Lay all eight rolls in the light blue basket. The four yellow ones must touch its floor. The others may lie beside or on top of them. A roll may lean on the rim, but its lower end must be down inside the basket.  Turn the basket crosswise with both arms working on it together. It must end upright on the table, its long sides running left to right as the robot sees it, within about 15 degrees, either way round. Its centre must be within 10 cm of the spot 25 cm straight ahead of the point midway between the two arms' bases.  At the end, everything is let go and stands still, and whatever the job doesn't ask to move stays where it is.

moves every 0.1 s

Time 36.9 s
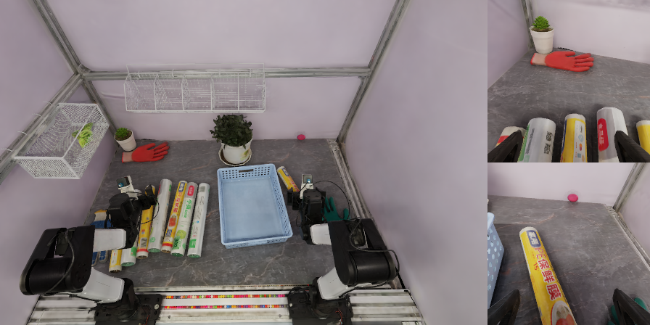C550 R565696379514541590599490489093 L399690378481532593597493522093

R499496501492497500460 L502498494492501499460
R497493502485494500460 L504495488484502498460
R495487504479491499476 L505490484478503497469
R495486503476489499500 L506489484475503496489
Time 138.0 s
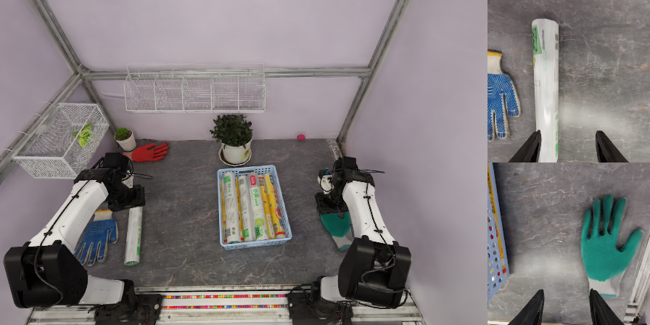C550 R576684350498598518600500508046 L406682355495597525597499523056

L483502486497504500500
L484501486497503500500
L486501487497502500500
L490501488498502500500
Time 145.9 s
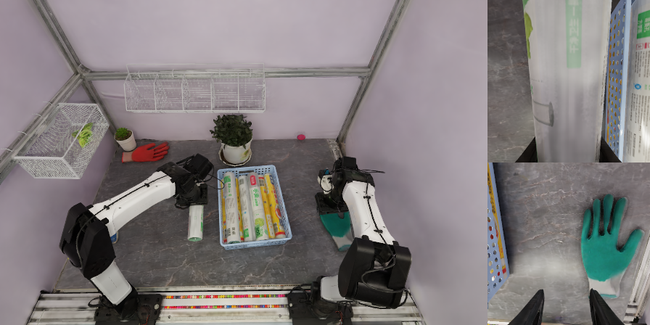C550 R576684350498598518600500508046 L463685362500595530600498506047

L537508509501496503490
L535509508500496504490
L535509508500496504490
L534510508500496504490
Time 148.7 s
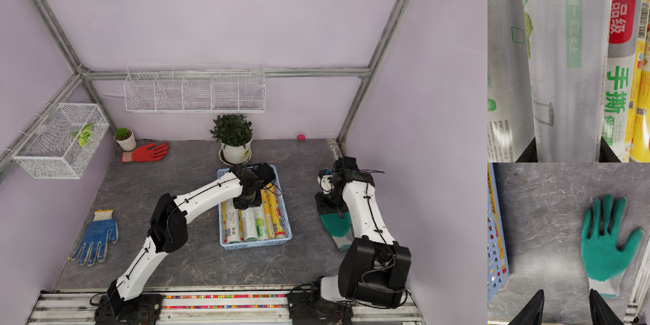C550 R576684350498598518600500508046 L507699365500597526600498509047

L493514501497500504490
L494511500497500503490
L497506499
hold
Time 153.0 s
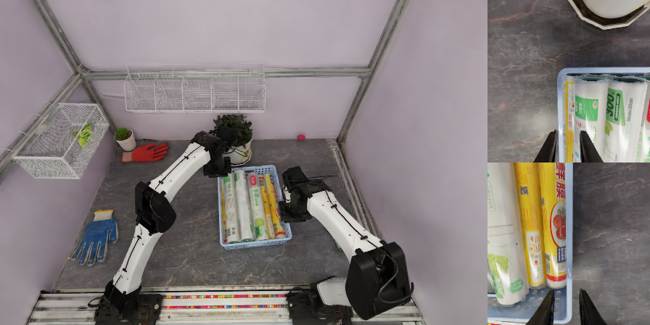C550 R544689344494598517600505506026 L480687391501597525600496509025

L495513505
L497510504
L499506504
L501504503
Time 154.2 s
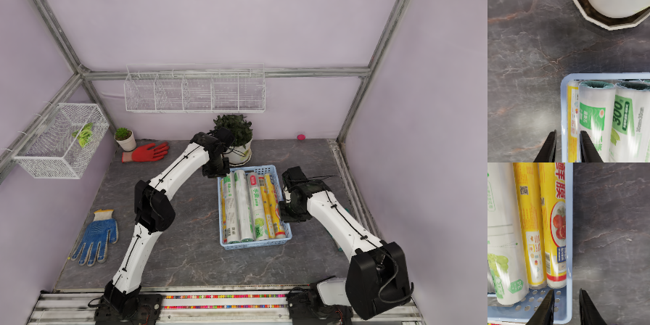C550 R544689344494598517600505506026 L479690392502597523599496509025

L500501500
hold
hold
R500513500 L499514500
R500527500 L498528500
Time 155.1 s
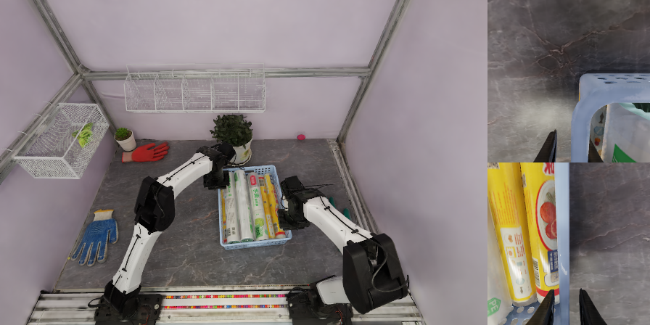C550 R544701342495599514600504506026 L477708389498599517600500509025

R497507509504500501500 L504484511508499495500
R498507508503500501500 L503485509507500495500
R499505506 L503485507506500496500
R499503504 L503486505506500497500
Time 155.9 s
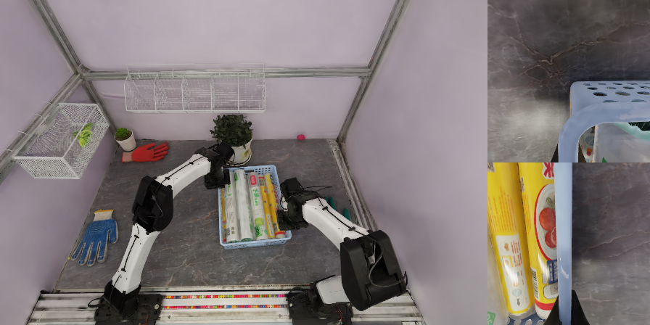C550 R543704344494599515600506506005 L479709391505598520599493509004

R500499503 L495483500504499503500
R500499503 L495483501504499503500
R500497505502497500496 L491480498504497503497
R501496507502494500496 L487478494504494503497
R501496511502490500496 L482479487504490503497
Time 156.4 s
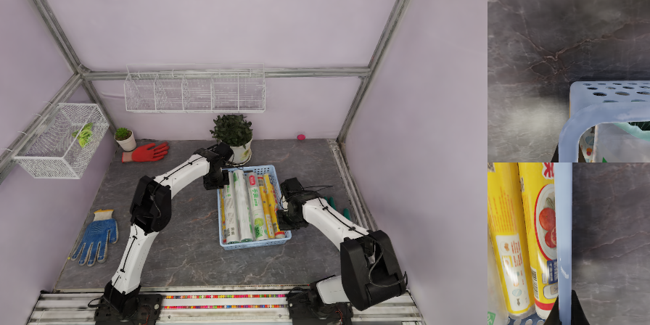C550 R543704344492599515599507508005 L477708390504598520599494512003

R502496515502486499496 L479480483504486502497
R502496520502482498496 L475483478504483502497
R502495524503480497496 L474485475504480502497
R502495526503478497496 L476486472504478502498
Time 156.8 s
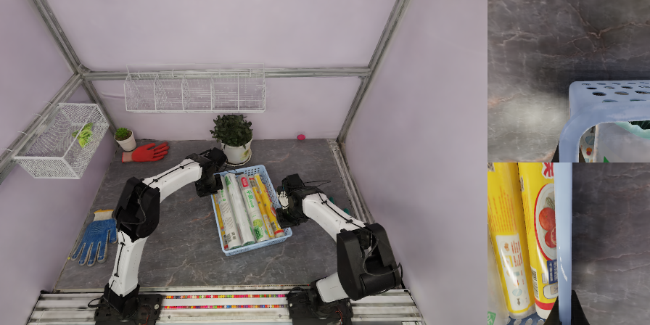C550 R542704346487598512596510525005 L469707381499598520596495528003

R501495528504478496496 L478487471504478502498
R500495529505477496496 L480488470504477502498
R500495530505477496496 L482489469504477502498
R499495532506476496496 L485490468505476502498
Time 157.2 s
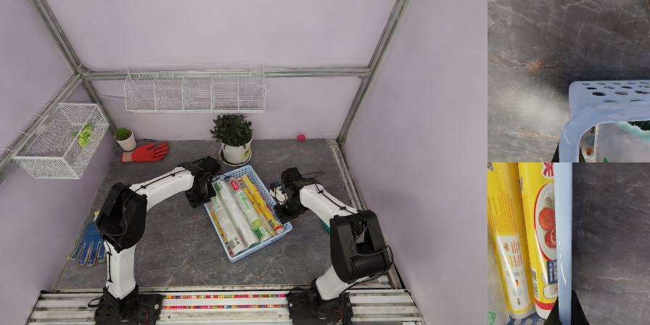C550 R540704351483598507589512545005 L461706369493598519588497548003

R497495534506476497496 L486491468505476502498
R495495534507476497496 L488492468505476502498
R492495536507477497496 L488492468505476502498
R489495536508477498496 L490492468504476502498
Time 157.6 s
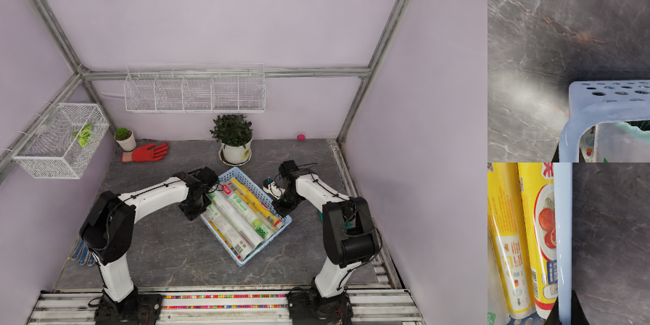C550 R538704357482598503576512564005 L457705357489598517574497567003

R486495536508477498496 L490493468504476502498
R483495535508477498496 L491493468504476503498
R480495535507476499496 L492493467503475503498
R478495534507476499496 L494493466501476500514
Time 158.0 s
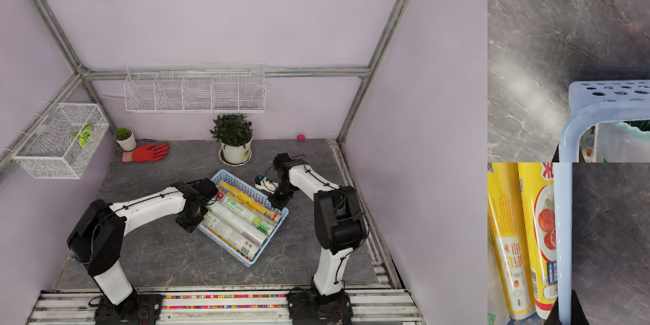C550 R533704364481598500560511580005 L454705346485598515558497581004

R475495532507476499496 L495494466498476496505
R473496529506477500496 L498495465497476492500
R471496526504476502496 L500503461493476489500
R470496522504475502496 L503509456489483488500
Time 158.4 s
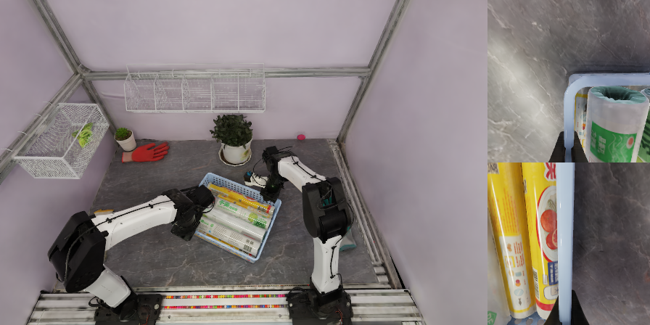C550 R525704372483598499542508590005 L452701338487598516540490591006

R470496521504474502496 L508509455488490486500
R471496519503475502496 L511509456488498489508
R473496517503476502496 L513509460488505493508
R477496514503479502496 L513509463489507496505
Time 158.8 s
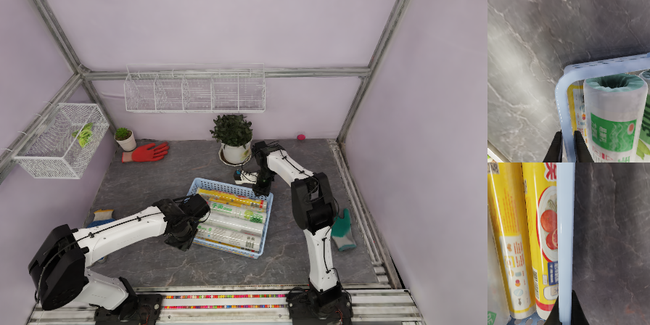C550 R518704376483598496526508596005 L453701330495599515536488592014

R485496508503484502496 L509511472489505497500
R486496507503485502496 L507511474489504498508
R487496507503486502496 L506511476489504498508
R485496507503485502496 L507510475490505499500
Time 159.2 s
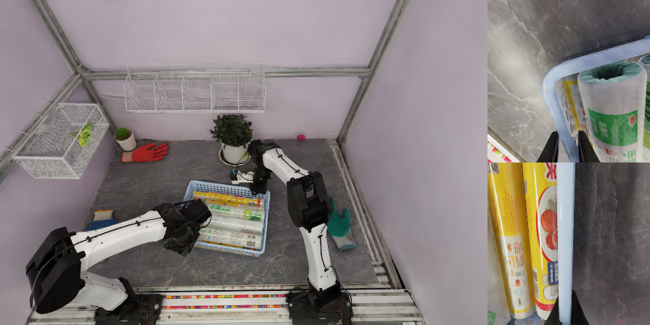C550 R514704378483598495517508598005 L455701325497599514541488590021

R485496506503485502496 L507510476490505499500
R485496506503486502496 L506510477490504499500
R485496506503486502496 L505510478490504499500
R486496506503486502496 L505510478491504499500
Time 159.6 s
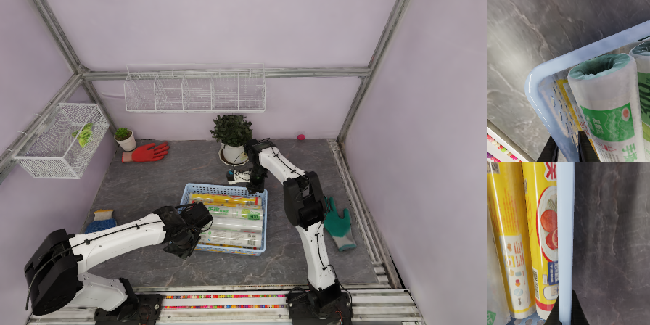C550 R512704379483598493511508599005 L456701323498599514544489589021

R488496505503488502496 L504510479491503499500
R491496505502490502496 L503510482490502500500
R494496504502491502496 L503510484490501500500
R495496504503492502496 L503510485490501500500
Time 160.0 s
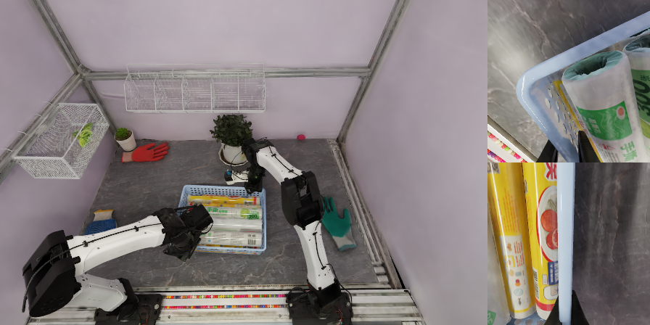C550 R510704379483598493507508599005 L456701322498599514546488588021

R496496503503493502496 L503510485490501500500
R496497503502493502496 L503510485490501500500
R496497503502493502496 L502509486491501500500
R496496503502493502496 L502508487492501500500
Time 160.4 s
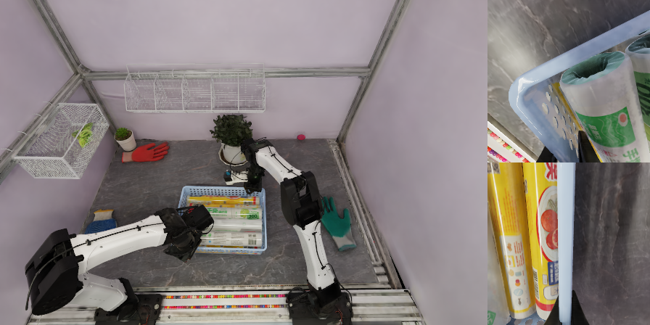C550 R509704379483598493505508600005 L457702321498599511546491588022

R498497503502495502496 L500505489494501500500
R499497503502496502496 L499504491495501500500
R500497503502497502496 L499504492496501501500
R500497503502497501496 L498504493497501502500
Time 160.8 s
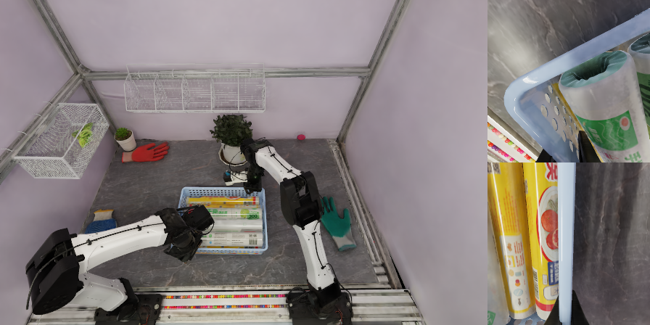C550 R509704379483598492503508600005 L458702320500600509545492589022

R500497503502498501496 L497504494497501502500
R499497503502498501496 L496504495497501502500
R499497503 L496504496497501502500
R499497503 L496504496498501502500
R499497503502498501518 L496504496498501502509
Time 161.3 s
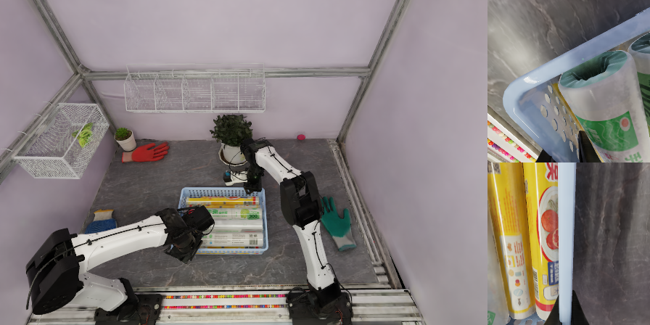C550 R509704379483598493500507600007 L458703319500600508545493589024

R499497503502499501518 L496504496498501502509
R499498501500502501513 L496503498499501502505
R502500495496509499500 L497501500
R503500495496511498500 L497501500
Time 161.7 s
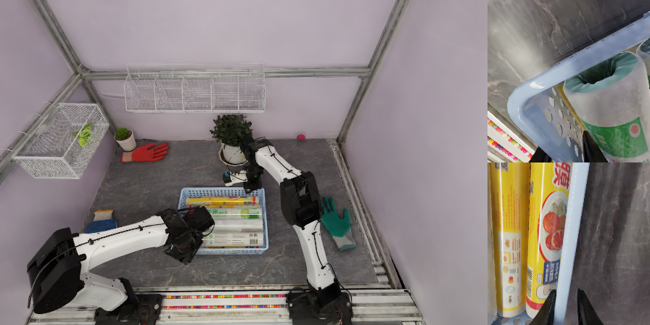C550 R508703381481598496490502599022 L458703319499600507546495589031

R502501495495512498500 L498501500
R503476495496511498500 L497476500
R504452496496511499500 L497452500
R517447490497515500500 L485444508501504503500
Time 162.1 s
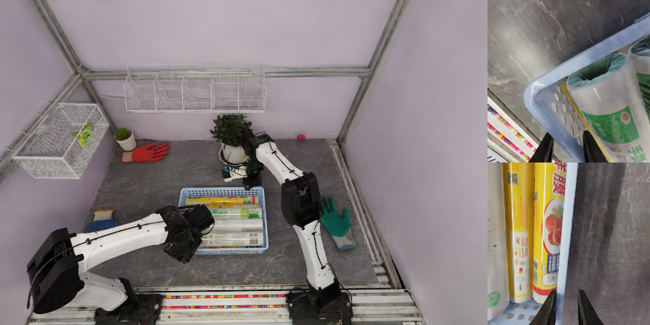C550 R507694383479598499493500600022 L457698318497600504548498588031

R531457482497520500500 L475445517504506504500
R545482471493524499500 L464463523506509505500
R548494472493527500500 L459476528508510507500
R544501477495527501540 L460482533510512507540
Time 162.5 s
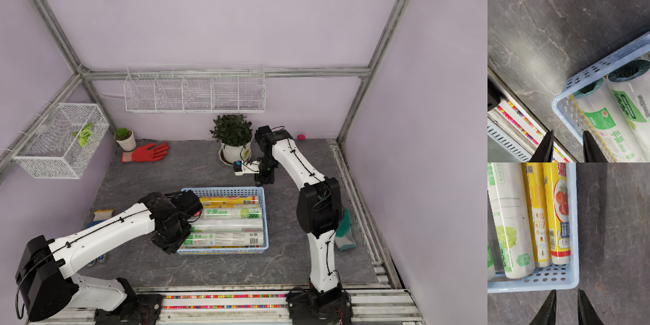C550 R520684376478598502510500600031 L446689322491600503554502584040

R540503481497527502540 L462484536512513507540
R538502483499526503540 L462485538512514507540
R537501484500526504532 L463486537513514507523
R525502489499520504523 L473487531512511505513
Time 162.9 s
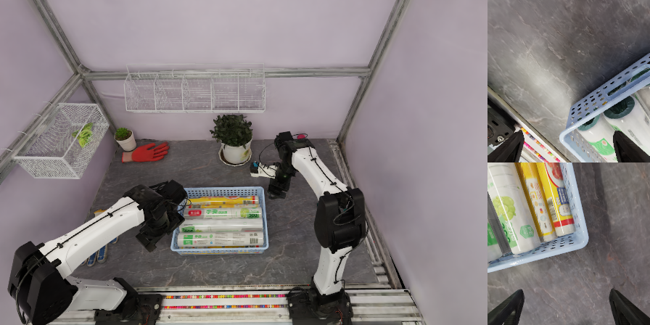C550 R533683370478597509530498595089 L435687328485599506563504577091

R521502490498519504507 L477488529512510505500
R518505490497517504500 L480487531513509504500
R519506486496517503500 L479488532513507504500
R517505487496515503500 L482487530514505503500
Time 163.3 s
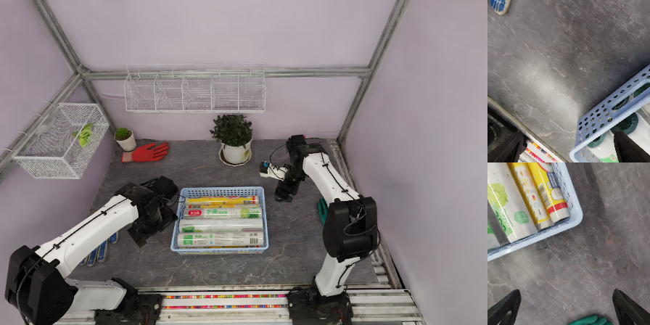C550 R540682368477596513540497592093 L428687332482598509570506571092

R514504490496514503500 L485487529514504503500
R510505490496512503500 L487487527514503502500
R508506490495512503500 L488487527513502502500
R507506489495511503500 L489487526513502502500
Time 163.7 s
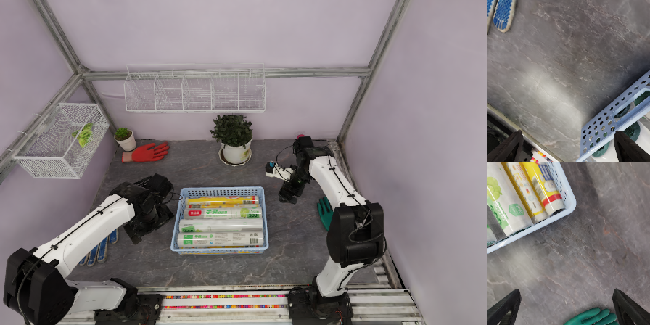C550 R544682367477596516545496589093 L425687334481598511573507568092

R507506490495511503500 L490487526513501502500
R508506490495511503500 L490487526514501502500
R507506490495511502500 L490487525514500502500
R504506491495509502500 L492487524513499501500
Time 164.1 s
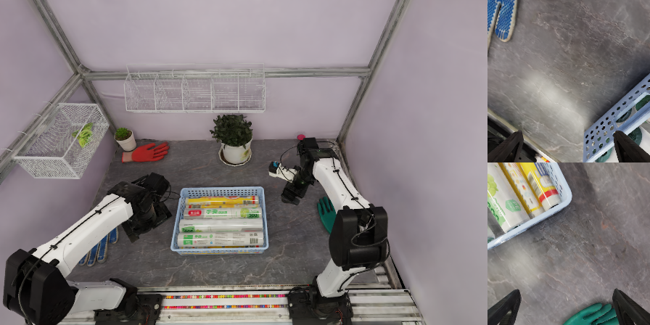C550 R546681366477596517549496587093 L423687336480597512576507565092

R501506492495508502500 L494486522513499501500
R501507493495507502500 L496486521513498501500
R501508493494508502500 L497487521513498501500
R501508492494508502500 L497487521513497500500
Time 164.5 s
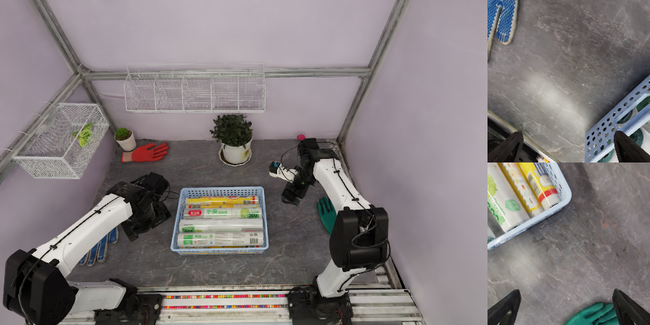C550 R546682366477596517551497586093 L422687336480597513576507564092

R500506493495507502500 L497487521513497500500
R500504495496505501500 L497488518511497500500
R500501497498503501500 L498490514508498500500
L500493510506498500500
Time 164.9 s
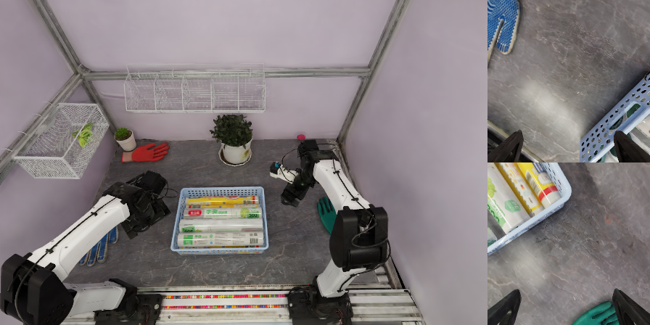C550 R546683365476596515555500584093 L421685339479596519575504566092

L501495507504499499500
L501497504
L501498501
hold
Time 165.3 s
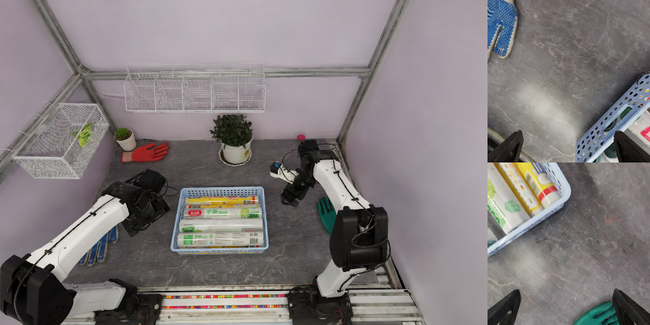C550 R546683365476596515556501583093 L421683341479595523575501566092

hold
hold
hold
hold
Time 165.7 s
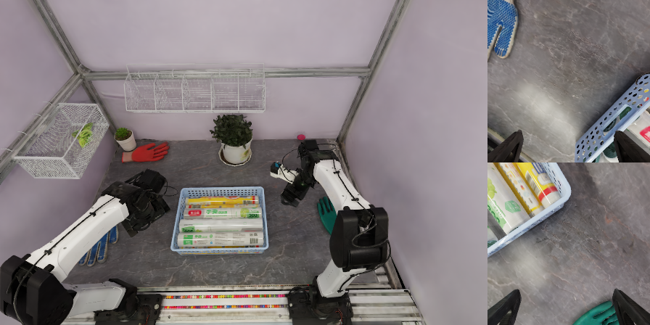C550 R546683365476596515556501583093 L421683341479595523575501566092

hold
hold
hold
hold
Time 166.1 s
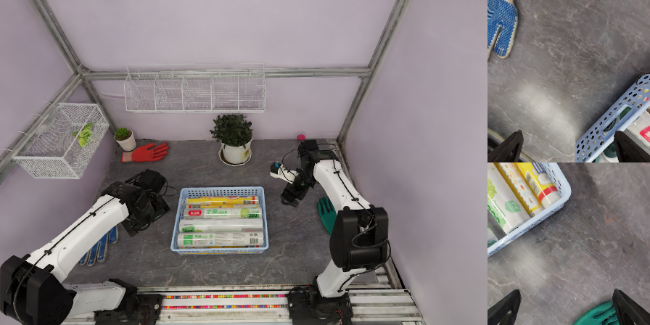C550 R546683365476596515556501583093 L421683341479595523575500567092

hold
hold
hold
hold
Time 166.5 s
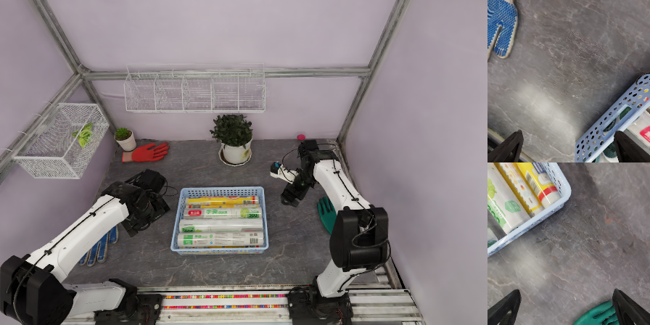C550 R546683365476596515555501583093 L421683341479595523575500567092

done
